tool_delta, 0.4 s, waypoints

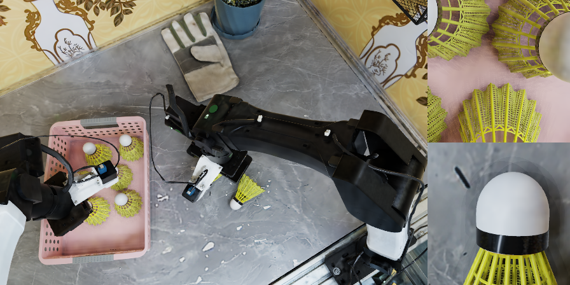R 15 718 199, 2 100 0, -84 2 54, 82. L -264 673 94, 16 98 8, 57 -3 -82, 24. Camera 745, 0 95 33, 100 0 0

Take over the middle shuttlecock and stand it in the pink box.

R498501501500501500501 L503502498501502501495
